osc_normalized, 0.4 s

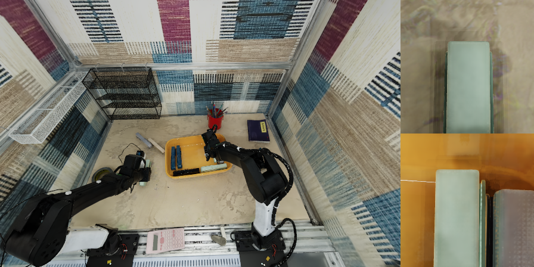R 434 -145 41, 58 -6 -81, 11 -98 15, 25. L 313 233 29, 56 -3 -83, -6 -100 0, 50. Camera -50 -65 794, 63 0 -78, -2 -100 -1

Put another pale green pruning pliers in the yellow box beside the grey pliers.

[0.000, 0.004, -0.002, 0.001, 0.004, 0.000, 1.00, 0.000, 0.001, 0.002, 0.000, 0.000, 0.000, -0.08]
